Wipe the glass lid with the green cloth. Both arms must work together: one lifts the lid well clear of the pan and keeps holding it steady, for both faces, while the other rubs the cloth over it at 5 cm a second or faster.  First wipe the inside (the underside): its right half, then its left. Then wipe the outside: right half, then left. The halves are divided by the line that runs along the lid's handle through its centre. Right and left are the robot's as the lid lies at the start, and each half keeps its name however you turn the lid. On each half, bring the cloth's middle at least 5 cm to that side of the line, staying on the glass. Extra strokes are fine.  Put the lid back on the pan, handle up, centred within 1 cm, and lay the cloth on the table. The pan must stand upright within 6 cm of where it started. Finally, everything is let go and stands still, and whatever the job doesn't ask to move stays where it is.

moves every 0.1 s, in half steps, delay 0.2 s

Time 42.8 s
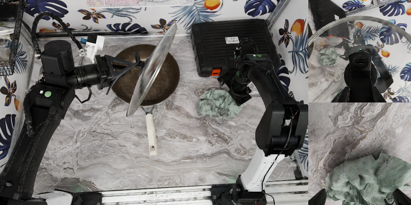C567 R579712347497600503552504415092 L484636335590525536531406489031

R515488487496498492500
R515488489496500492500
R514488491498500492500
R512488495500500494500
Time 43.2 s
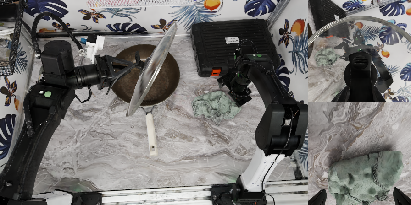C567 R579711346497600501553502415092 L484636335590525536531406489031

R510488498
R506488502
R502488504
R500490504
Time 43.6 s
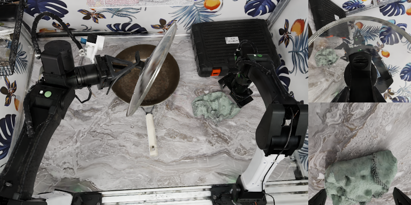C567 R581711344499600499553499415092 L484636335590525536531406489031

R500492502
R498492502
R498494502
R498494502
